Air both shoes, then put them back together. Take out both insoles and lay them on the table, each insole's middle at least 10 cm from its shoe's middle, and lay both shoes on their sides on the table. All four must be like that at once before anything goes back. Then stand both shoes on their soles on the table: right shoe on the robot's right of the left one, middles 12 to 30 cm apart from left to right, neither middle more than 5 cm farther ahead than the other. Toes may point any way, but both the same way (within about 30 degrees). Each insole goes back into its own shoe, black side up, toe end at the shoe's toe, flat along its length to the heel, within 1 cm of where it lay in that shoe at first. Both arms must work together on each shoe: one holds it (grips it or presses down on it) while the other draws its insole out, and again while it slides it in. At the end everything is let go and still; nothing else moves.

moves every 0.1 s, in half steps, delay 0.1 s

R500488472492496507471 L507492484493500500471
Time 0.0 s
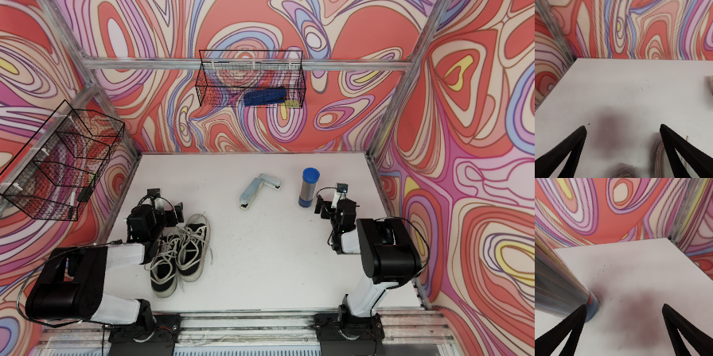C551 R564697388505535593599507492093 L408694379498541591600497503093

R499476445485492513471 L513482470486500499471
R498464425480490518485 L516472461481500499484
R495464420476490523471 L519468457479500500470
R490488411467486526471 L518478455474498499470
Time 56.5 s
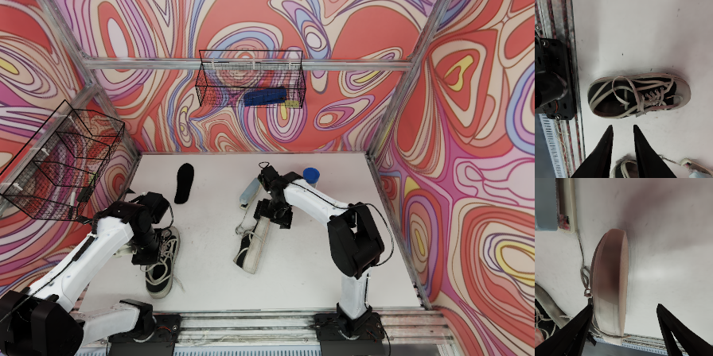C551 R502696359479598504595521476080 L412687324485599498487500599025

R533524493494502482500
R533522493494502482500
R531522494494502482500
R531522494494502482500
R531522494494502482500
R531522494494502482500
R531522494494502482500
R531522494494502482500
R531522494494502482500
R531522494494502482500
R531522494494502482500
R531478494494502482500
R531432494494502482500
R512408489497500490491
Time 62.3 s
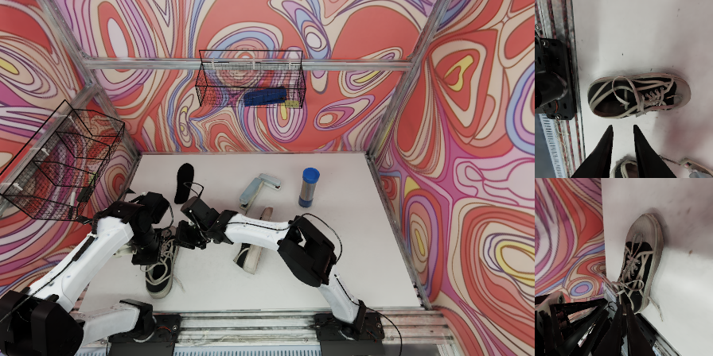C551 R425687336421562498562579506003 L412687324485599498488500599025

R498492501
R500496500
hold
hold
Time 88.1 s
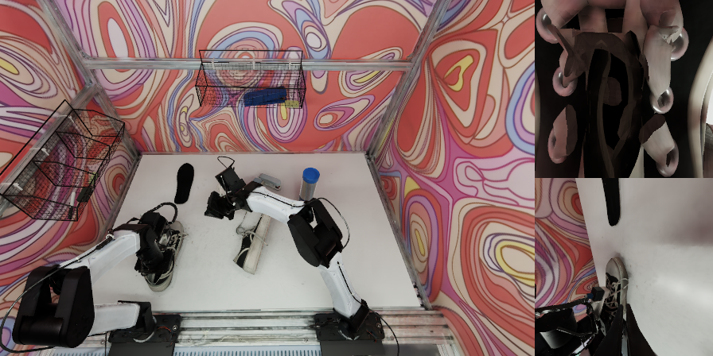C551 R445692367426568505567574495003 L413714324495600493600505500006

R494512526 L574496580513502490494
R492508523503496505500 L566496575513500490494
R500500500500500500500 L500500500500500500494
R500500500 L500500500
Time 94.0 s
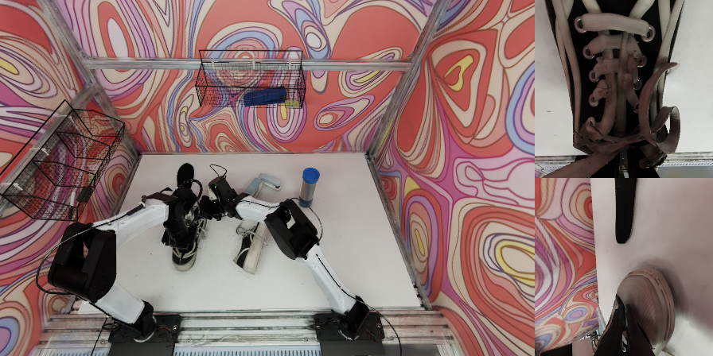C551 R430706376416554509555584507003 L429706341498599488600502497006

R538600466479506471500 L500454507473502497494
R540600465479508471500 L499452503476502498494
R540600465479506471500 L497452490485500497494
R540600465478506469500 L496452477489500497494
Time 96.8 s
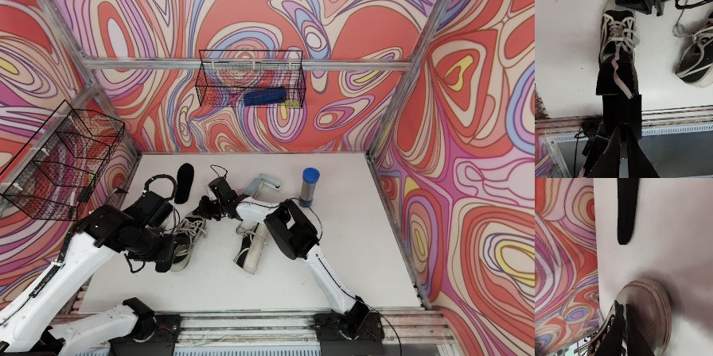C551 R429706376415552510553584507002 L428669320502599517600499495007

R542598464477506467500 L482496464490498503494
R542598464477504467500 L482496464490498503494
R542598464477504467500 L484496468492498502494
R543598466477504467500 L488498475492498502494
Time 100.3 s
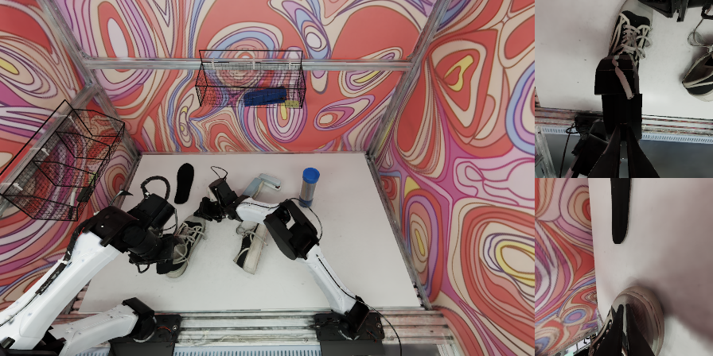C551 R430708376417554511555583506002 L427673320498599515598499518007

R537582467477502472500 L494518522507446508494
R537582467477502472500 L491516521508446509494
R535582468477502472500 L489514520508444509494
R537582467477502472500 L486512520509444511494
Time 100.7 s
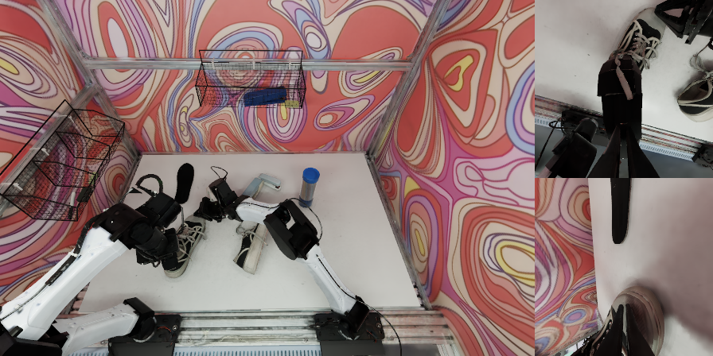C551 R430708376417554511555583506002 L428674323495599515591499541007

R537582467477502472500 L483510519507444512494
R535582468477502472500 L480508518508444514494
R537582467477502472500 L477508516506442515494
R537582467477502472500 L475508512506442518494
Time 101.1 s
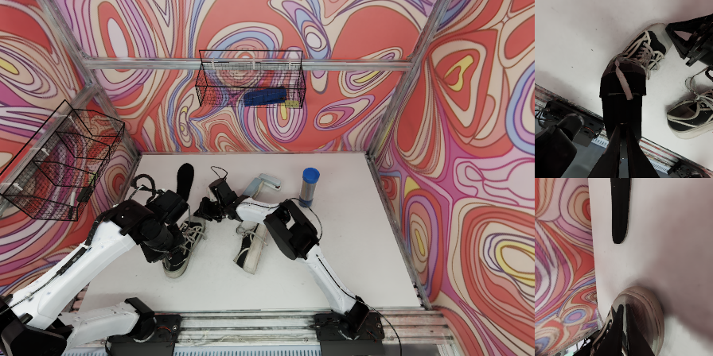C551 R430708376417554511555583506002 L430675326492598516578496562007

R537584467477502472500 L473508509504442519494
R537582467478502474500 L469508502502456520494
R537584467477502472500 L467506496501472518494
R538584469477504472500 L467504491499484519494
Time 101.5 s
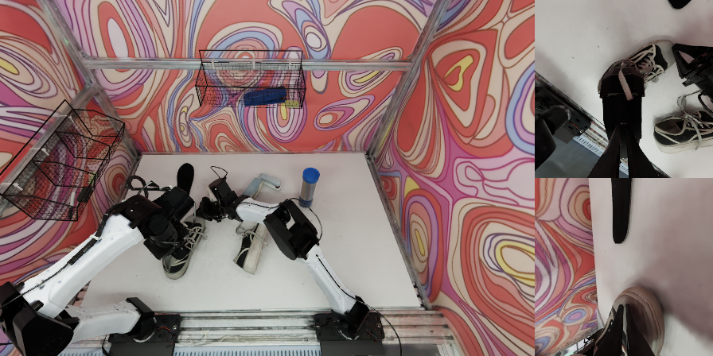C551 R430708376416554510555583506002 L430676329488598516564495577007

R537584467477502472500 L468504488498490517494
R538584469477504472500 L468504488497494518494
R538584469477504472500 L470504487497494518494
R537584467477504472500 L471506486496496516494
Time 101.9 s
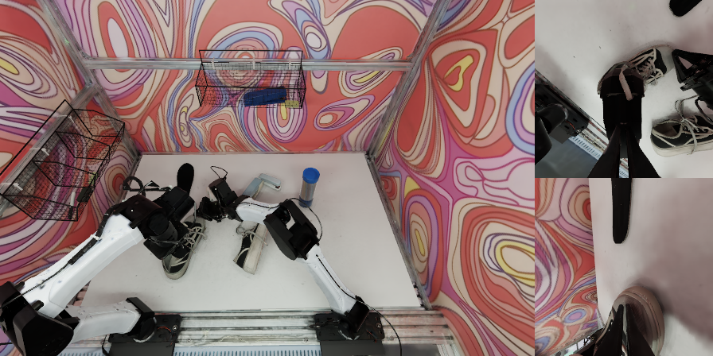C551 R430708376416554510555583506002 L430676329487598517561494579007

R538584469477504472500 L473506485495498515494
R538584469477504472500 L476506486494498513494
R538584469477504472500 L476506486494498513494
R538584469477502472500 L476506486494498513494
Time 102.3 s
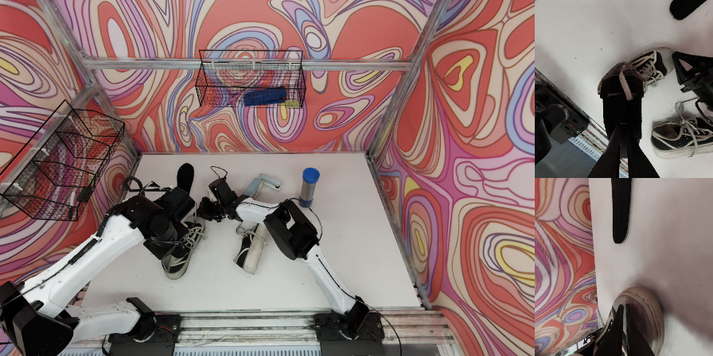C551 R430708376416554510555583506002 L429676329485597517561495579007

R538584469477502472500 L481504488494500510494
R536584470480502473500 L487504489495500507494
R536584470480504473500 L492502491496500505494
R536584470480504473500 L495502491
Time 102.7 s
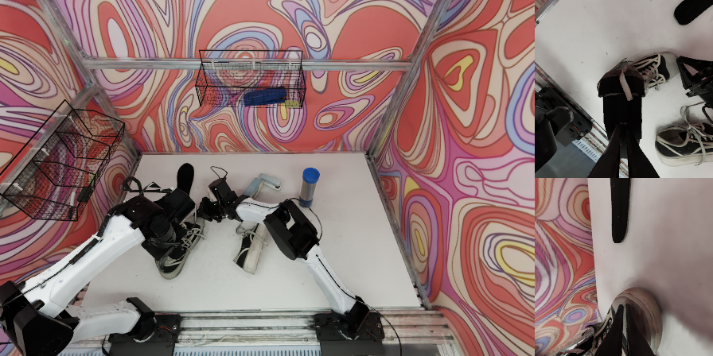C551 R430708375417554510555583506002 L426676328480597516561499579007

R536582470480502473500 L501502495
R536582470478502474500 L506502499
R536582470478502474500 L506502499
R536582470478502474500 L504502500
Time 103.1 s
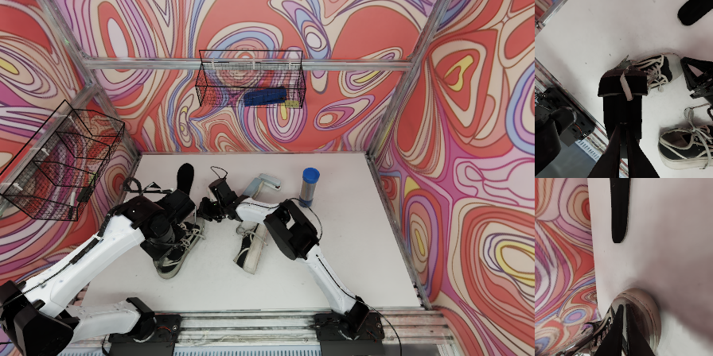C551 R430708375417554510555583506002 L426676328479597516561500580007

R536582470478502474500 L504502500
R536582470478502474500 L504500500
R536582470478502474500 L516502495497498490494
R536582470478502474500 L530502492496494486494
R536582470478502474500 L540502489495492480494
R536582470478502474500 L552502491497490474494
R536582470478502474500 L560502496498486469494
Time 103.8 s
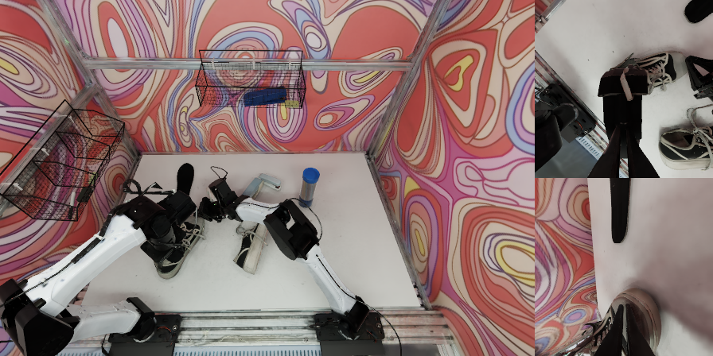C551 R430708375417554510555583506002 L427677326480597512558502582007

R536582470478502474500 L565502497500484468494
R536582470478502474500 L567502501502478467494
R536582470478502474500 L566502503503476468494
R536582470478502474500 L563500505504476470494
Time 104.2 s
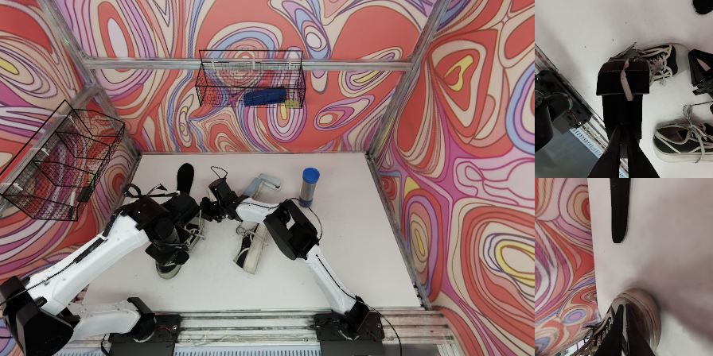C551 R430708375417554510555583506002 L431678324485598510551499586007

R536582470478502474500 L554498506503482473494
R536582470478502474500 L552498507503484473494
R536582470478502474500 L553498504503484473494
R536582470478502474500 L558498504502484471494
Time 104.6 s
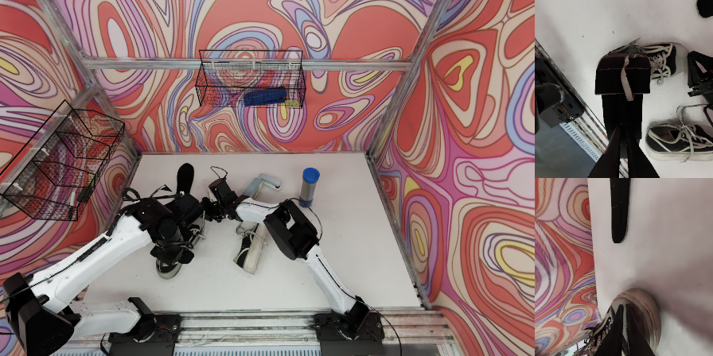C551 R430708375417554510555583506002 L434679325486598511544496590006

R536582470478502474500 L559500503502482471494
R536582470478502474500 L552500502500486472494
R536582470478502474500 L548498503501490474494
R536582470478502474500 L544496500499494475494
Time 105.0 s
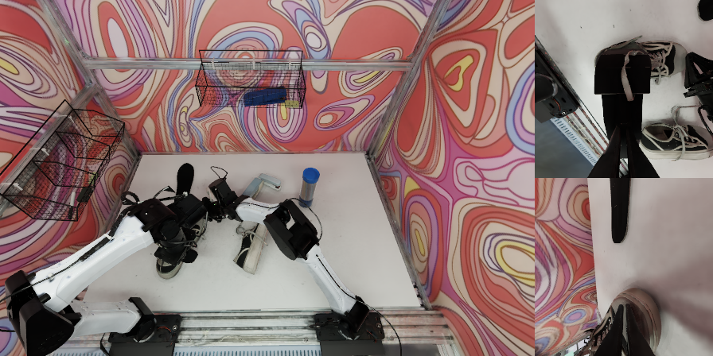C551 R430708375417554510555583506002 L436679325488598512538493592006

R536582470478502474500 L541496499499498478494
R536582470478502474500 L541496499499498478494
R536582470478502474500 L540496498499500478494
R536582470478502474500 L537496500497500479494
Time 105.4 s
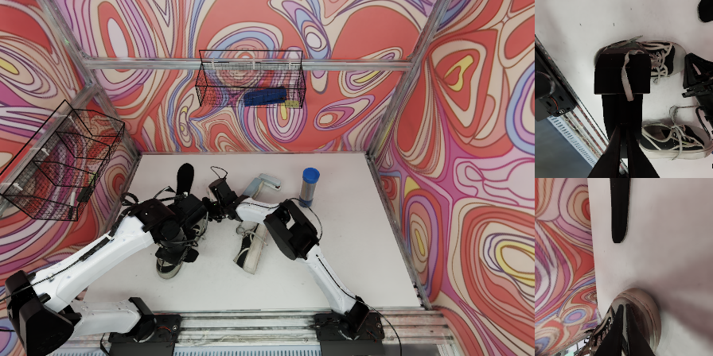C551 R430708375417554510555583506002 L437679325490599512536492593006

R536582470478502474500 L531496501499500482494
R536582470478502474500 L524496502501502486494
R536582470478502474500 L516494504501502490494
R536582470478502474500 L512494505503502494494
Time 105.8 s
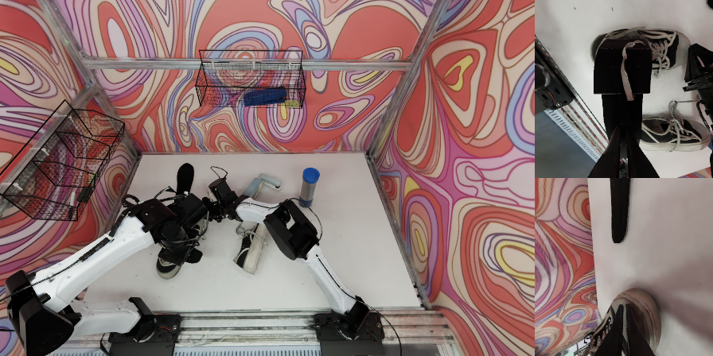C551 R430708376417554510555583506002 L440679324495599510535492593006

R536582470478502474500 L507494505
R536582470478502474500 L506494506
R535582468478502474500 L504494507
R535582468478502474500 L504494507
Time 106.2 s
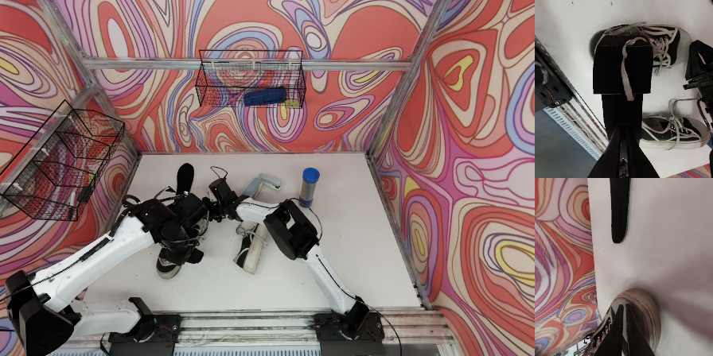C551 R430708376417554510555583506002 L440679324497599510535492593006

R536582470478502474500 L503494505
R535582468478502474500 L503496505
R535582468478502474500 L501498506
R535582468478502474500 L500498507
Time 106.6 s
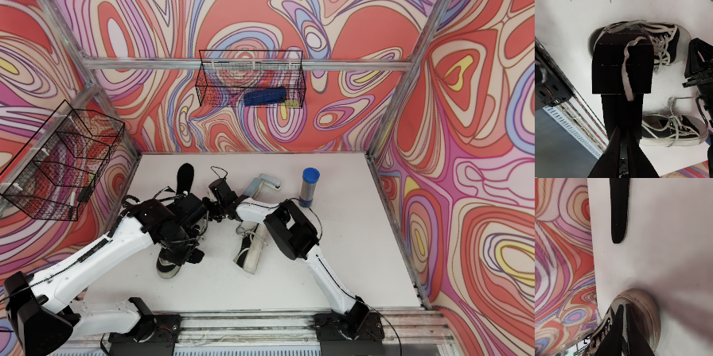C551 R430708376417555511555583506002 L441679324498599510536491593006

R535582468478502474500 L500498507
R535580468478502474500 L500500507
R535582468478502474500 L499500505
R535580468478502474500 L499502505
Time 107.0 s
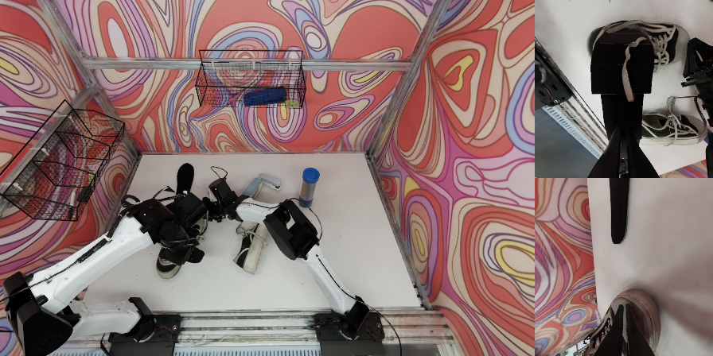C551 R430708376417555511555583506002 L441679324498599511535491593007

R535580468478502474500 L499502505
R535580468478502474500 L499502505
R535580468478502474500 L499502503
R535580468478502474500 L499502503
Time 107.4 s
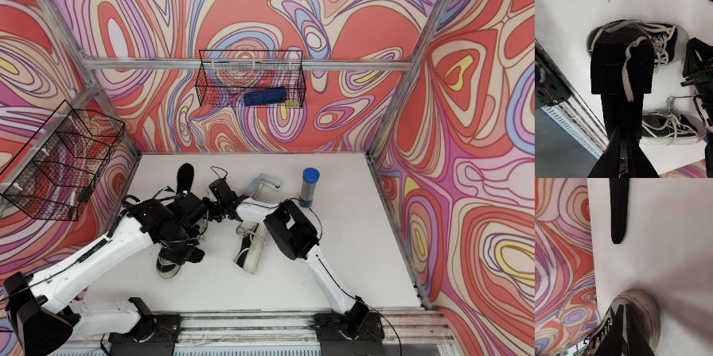C551 R430708376417555511555583506002 L442678325499599512535490593007

R535580468478502474500 L496502500
R535580468478502474500 L496502500
R535580468478502474500 L496502498
R535582468478502474500 L496502498
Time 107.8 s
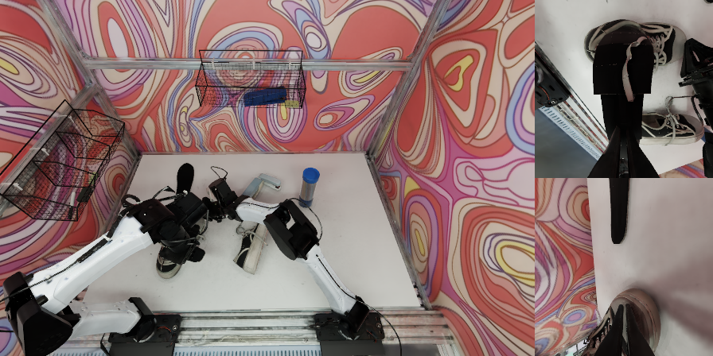C551 R430708376417555511555583506002 L441678325499599512535489593007

R535580468478502474500 L496502498
R535580468478502474500 L496502498
R535580468478502474500 L498502497
R535580468478502474500 L498502497
R535580468478502474500 L498502497
R535580468478502474500 L484506488498496508494
R535580468478502474500 L473510481499494514494
R535580468478502474500 L462514474500492521494
R535580468478502474500 L455516466500490523494
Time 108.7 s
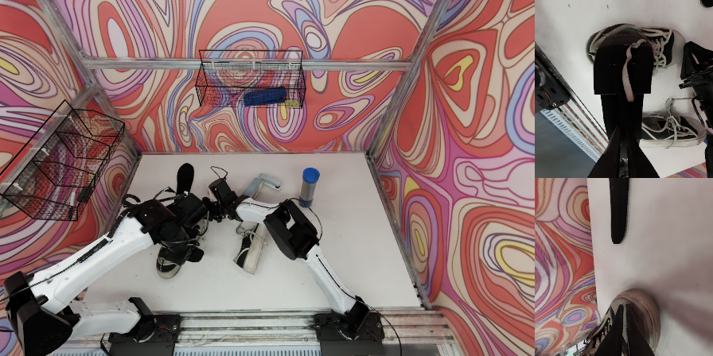C551 R430708376417555511555583506002 L440679325494599514537489592007

R535580468478502474500 L446516462499486522494
R535582468478502474500 L440516461496482521494
R535582468478502474500 L436520456490482519494
R535580468478502474500 L433522456487480517494
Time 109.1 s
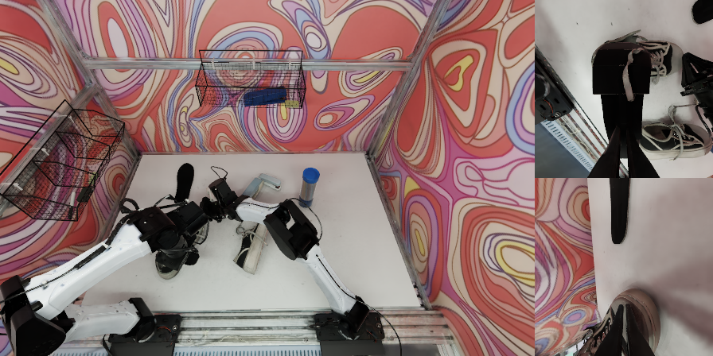C551 R430708376417555511555583506002 L436680324487597520537486592006

R535580468478502474500 L441520453484482516494
R535582468478502474500 L438522448479482516494
R535580468478502474500 L434528446477482520494
R535580468478502474500 L429530444475482521494
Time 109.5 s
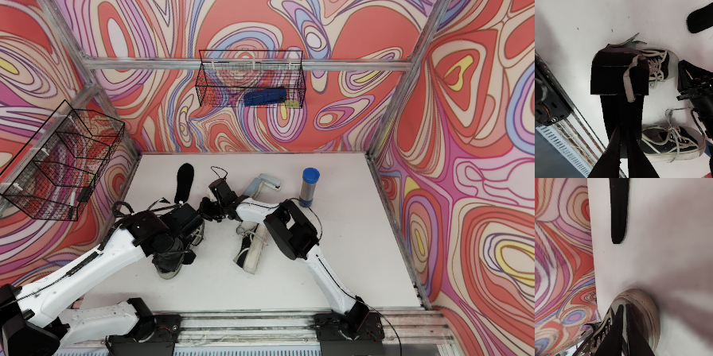C551 R430708376417555511555583506002 L433680324489597523534482592006

R535580468478502474500 L430532443474482522494
R535580468478502474500 L429536441471484526494
R534580467478502474500 L426538439470484529494
R534580467478502474500 L422540436469484530494
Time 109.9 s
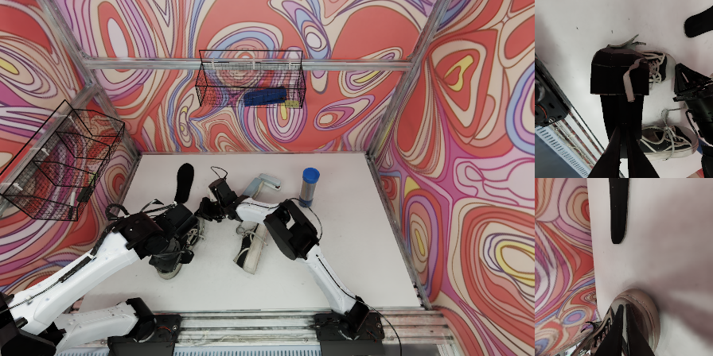C551 R430708376417555511556583506002 L433680324491596525532479592006

R535580468478502474500 L417542437468482532494
R535580468478502474500 L414542434466482533494
R535580468478502474500 L418540434466484533494
R535580468478502474500 L423540434466486533494
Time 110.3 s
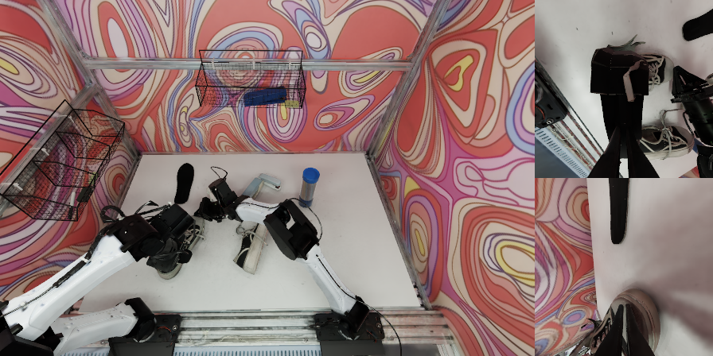C551 R430708376417555511556583506002 L431679325492596527530477592006

R534580467478500474500 L425540435466486533494
R534580467478502474500 L428540435466486533494
R535580468478502474500 L428540435464486534494
R534580467478502474500 L428538435466486533494
R535580468478502474500 L428538435466486533494
R535580468478502474500 L428538435466486533494
R534580467478502474500 L428538435464486534494
R535580468478502474500 L444532442464488530494
R534580467478500474500 L460526447464492525494
R534580467478500474500 L475524452462496522494
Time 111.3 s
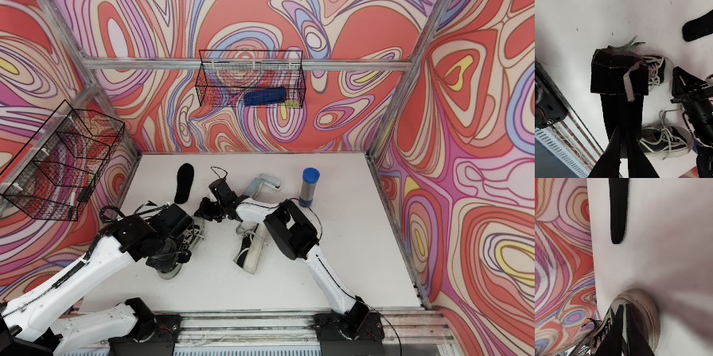C551 R430708376417555511556583506002 L431680325491596526531478593006

R534580467478500474500 L487516457466498517494
R534580467478502474500 L496508461469500511494
R534580467478502474500 L506500466471502505494
R534580467478500474500 L518492471474502499494
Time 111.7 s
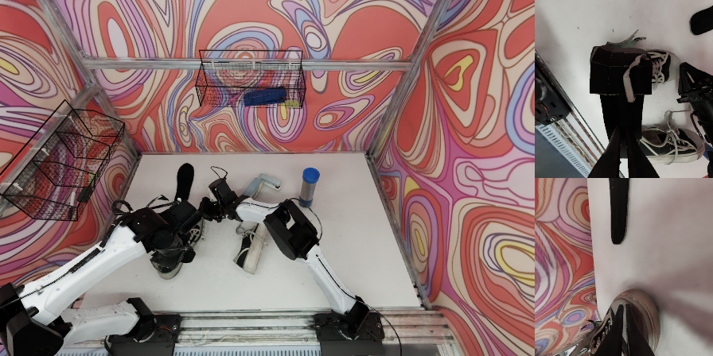C551 R430708376417555511556583506002 L434680326488597519533486593006

R534580467478500474500 L530490476478504494494
R534580467478502474500 L535492480482506492494
R534580467478502474500 L539494484485506490494
R534580467478500474500 L541500488488504491494
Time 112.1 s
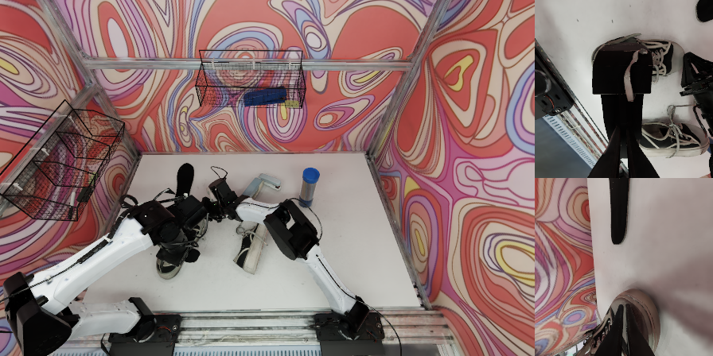C551 R430708376417555511556583506002 L438679325491599513536491593006

R534582467478500474500 L544504488491504492494
R534580467478500474500 L545506490493504492494
R534582467478500474500 L549508493495502491494
R534580467478500474500 L549508497497500490494
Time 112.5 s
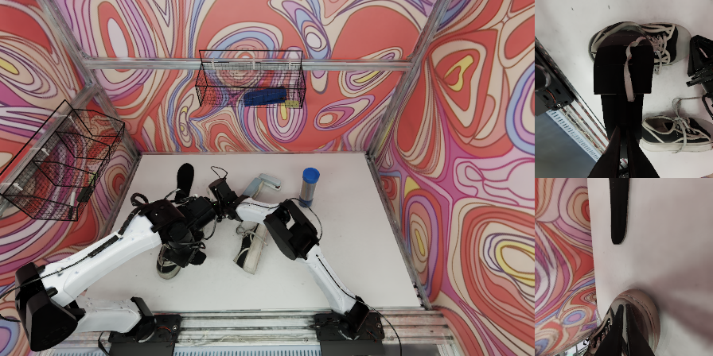C551 R430708376417555511556583506002 L443680324491599510541495591006

R534580467478500474500 L546506499498498489494
R534580467478500474500 L542504501498498489494
R534580467478502474500 L533500502498498489494
R534582467478502474500 L533500502498498489494
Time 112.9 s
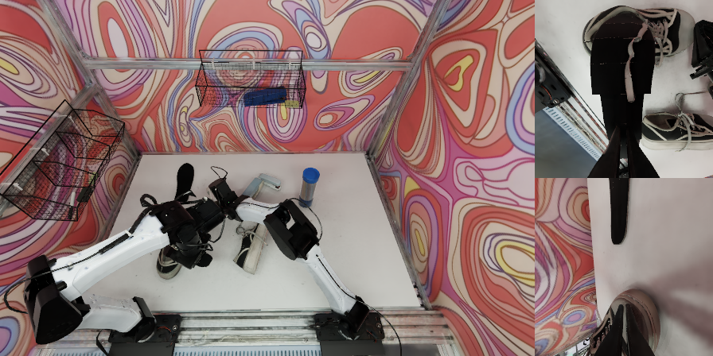C551 R430708376417555511556583506002 L447682323491599509542496591007

R534580467478500474500 L533500502500498488494
R534580467478500474500 L538502501500500488494
R534580467478500474500 L539502500499500487494
R534580467478500474500 L536502502498498489494
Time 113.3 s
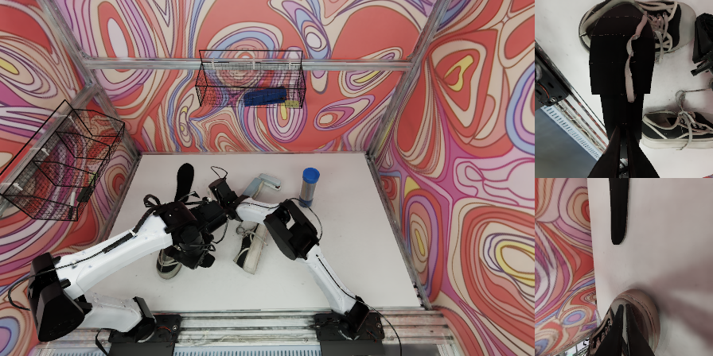C551 R430708376417555511556583506002 L449683323492599509543496590007

R536580466476500475500 L533498504500498488494
R534580467476500475500 L528496505500498488494
R534580467476500475500 L525494504500498488494
R534580467476500475500 L525494504500498488494
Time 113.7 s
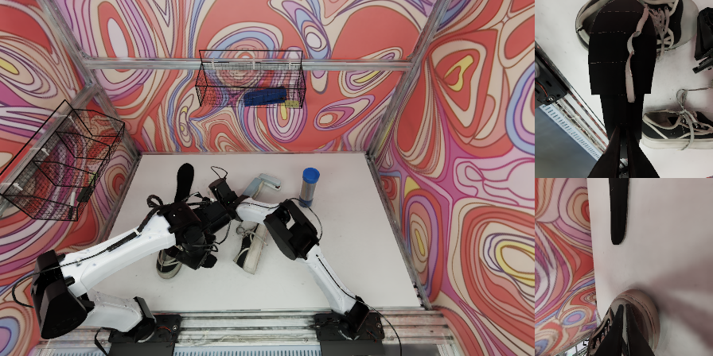C551 R430708376417555512556583506002 L450683323492599508543496590007

R534580467476500475500 L525494504500498488494
R534580467476500475500 L522496501501498490494
R533580465476500475500 L514500501500500493494
R533580465476500475500 L510500501
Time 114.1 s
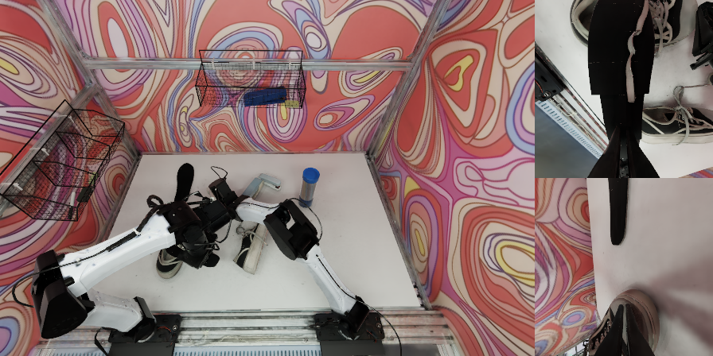C551 R430709376417555512556583506002 L453683323496600508542494591007

R533580465476500475500
R533580465476500475500
R533580465477500476500
R533578465477500476500
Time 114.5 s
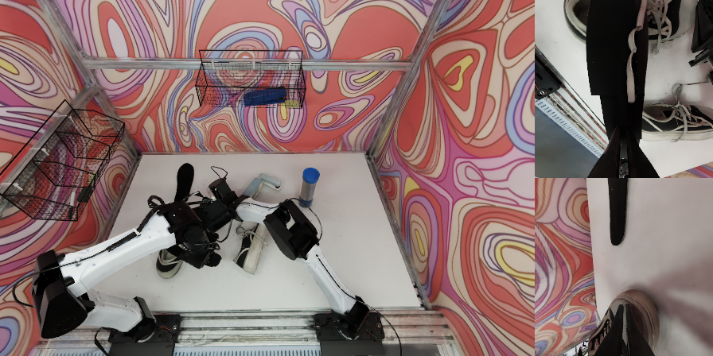C551 R430709376417555512556583506002 L453683324497600509542493591007

R533578465477500476500
R532578463477500476500
R533578465477500476500
R532578463476500475500
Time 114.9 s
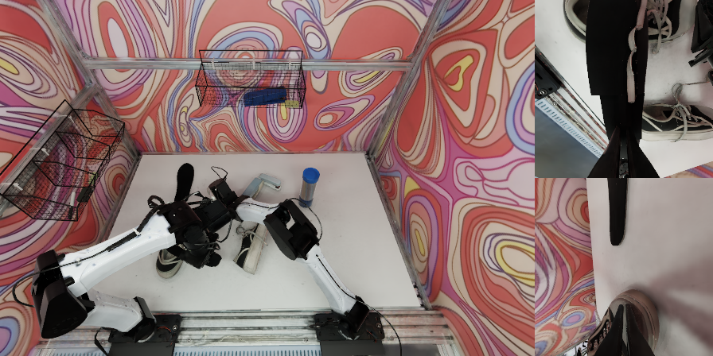C551 R430709376418555512556583506002 L453683324497600509542493591007

R532578463476498475500
R532578463477498476500
R532578463477498476500
R532576463477498476500
R532578463477498476500 L482504497503500510494
R532578463476498475500 L466506494506500518494
R532578463476498475500 L452508493508500526494
R532578463477498476500 L439512491509500532494
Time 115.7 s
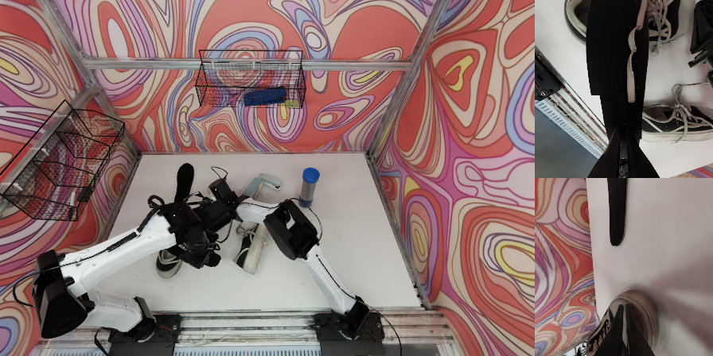C551 R430709376418555512556583506002 L452683323494599510543494590007

R532578463477498476500 L431512489509500536494
R532578463477498476500 L427510489512498537494
R532578463476498475500 L423506491509494532494
R532578463476498475500 L420504493507488528494
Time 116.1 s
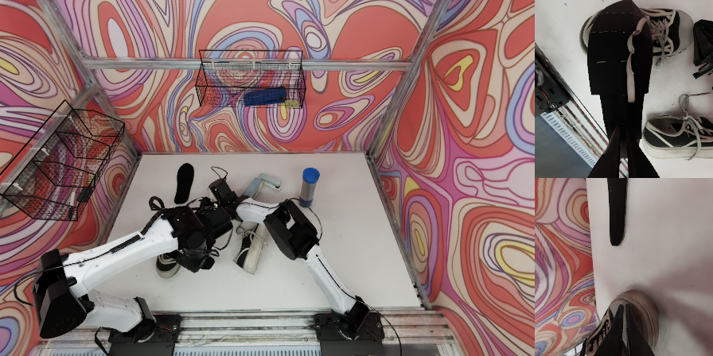C551 R430709376418555512556583506002 L446685322482597513545496589007

R532578463477498476500 L421500495506484522494
R532578463477498476500 L419502496505482520494
R532578463477498476500 L419502496502482520494
R532578463476498475500 L420502493501482518494
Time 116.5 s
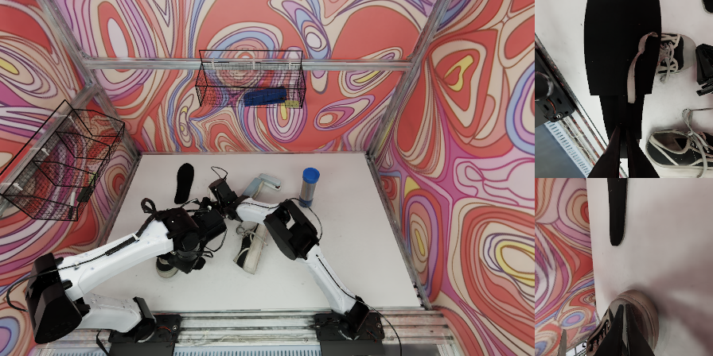C551 R430709376418555512556583506002 L438686323476596513539497592007

R532578463476498475500 L426502492499484519494
R532578463477498476500 L431502489498488517494
R532578463477498476500 L438502489498490517494
R532578463477498476500 L449500488499494514494
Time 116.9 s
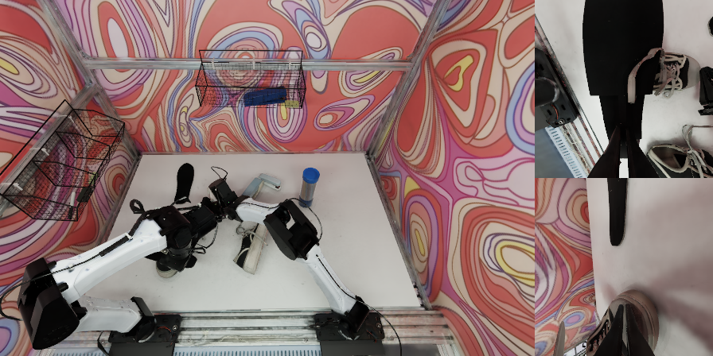C551 R430709376418555512556583506002 L432686324472595511531498595007

R532578463477498476500 L454500487499496514494
R532578463477498476500 L454500487497496515494
R532578463476498475500 L451502487497494515494
R532578463477498476500 L450502485497494515494
